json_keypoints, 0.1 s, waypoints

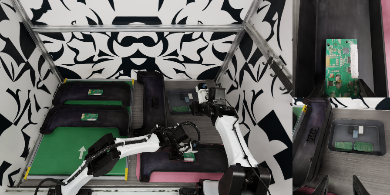R 374 -298 217, 65 17 -74, 16 -98 -9, 37. L 185 -229 47, -3 -50 -87, -100 2 2, 46. Camera -104 -43 911, 61 -1 -79, -1 -100 1
{"right": {"points": [295.9, -318.5, 306.2, 369.3, -269.6, 219.9, 378.3, -325.9, 214.7]}, "left": {"points": [188.1, -169.0, 151.2, 151.3, -228.1, 47.9, 217.7, -229.5, 46.5]}}

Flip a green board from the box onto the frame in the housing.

{"right": {"points": [296.3, -319.6, 306.3, 369.3, -269.9, 220.3, 378.3, -325.3, 214.4]}, "left": {"points": [185.7, -175.2, 146.7, 153.0, -232.1, 42.0, 212.2, -232.7, 40.6]}}
